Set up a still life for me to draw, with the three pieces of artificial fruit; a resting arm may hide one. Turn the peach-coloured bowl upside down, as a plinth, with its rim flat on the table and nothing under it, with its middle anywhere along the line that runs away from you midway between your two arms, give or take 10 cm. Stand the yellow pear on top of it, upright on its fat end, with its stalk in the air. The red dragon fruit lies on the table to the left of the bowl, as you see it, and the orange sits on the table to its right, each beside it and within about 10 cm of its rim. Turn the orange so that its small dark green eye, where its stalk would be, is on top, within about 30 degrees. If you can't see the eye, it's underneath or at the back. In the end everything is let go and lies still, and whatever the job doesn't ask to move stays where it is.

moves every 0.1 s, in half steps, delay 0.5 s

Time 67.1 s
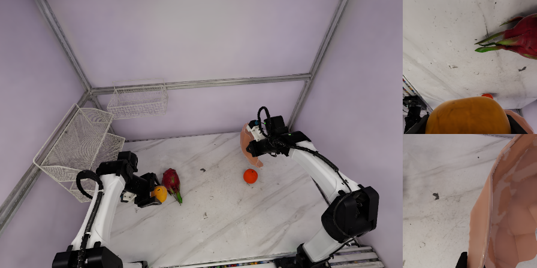C545 R547659382457576549588523542005 L452667334547587514484493598066

R434406524524534568495
R436410524525536568495
R442410528527538570495
R446412528527540570495
R450412531529540572495
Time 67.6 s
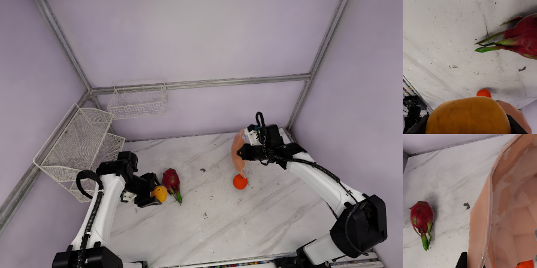C545 R535658377446566552583550524005 L452667334547587514484493598066

R452418531527540574495
R454432527523540576495
R460446523517538575495
R464460522513538575495
R468476522509538575495
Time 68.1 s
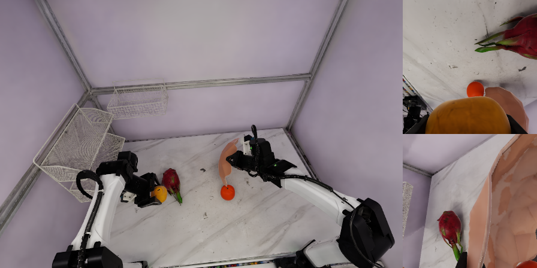C545 R523662372438552559569572510006 L452667334547587514484493598066

R473490520505538573495
R487486521504530558495
R493494520503526550495
R499500516501524544495
R495504512501522540495
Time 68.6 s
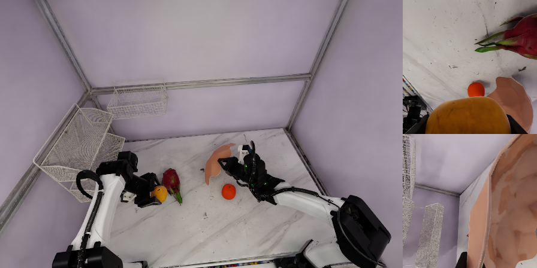C545 R514662371435528571543590504005 L452667334547587514484493598066

R495502510502520534495
R499504510502516528495
R503504510503514522495
R503506510501514520495
R501508508501512518495
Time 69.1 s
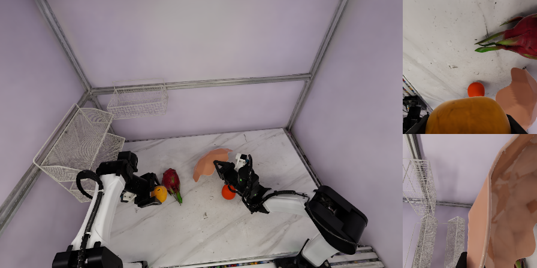C545 R510666371439511579518598500005 L452667334547587514484493598066

R502512506501512516495
R504514506501512514495
R504510506499510512495
R503508508499508508495
R503506508500508506495
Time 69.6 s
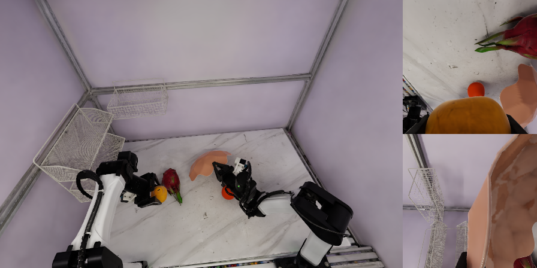C545 R509669372442505581507600499005 L452667334547587514484493598066

R502506506500508506495
R504506506500508506495
R504506506500508506495
R504504506500506504495
R502502506
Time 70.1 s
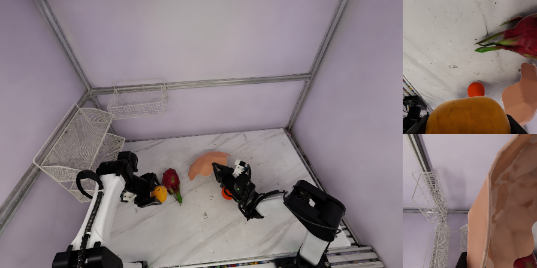C545 R509670372444502583503600500005 L452667334547587514484493598066

R502500504
R502500504
R502500504
R502500504
hold
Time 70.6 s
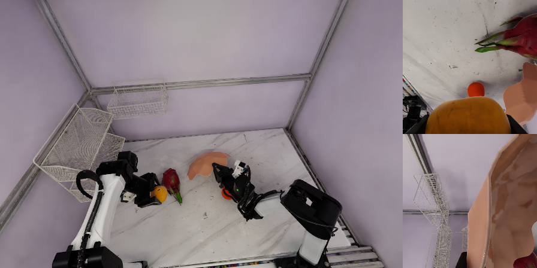C545 R509670372445500583500600500005 L452667334547587514484493598066

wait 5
R504498496498502498540
R507496490496502496540
R511494483496500498540
R514478473502498504527
R514468465503496508520
R512458465505496512507
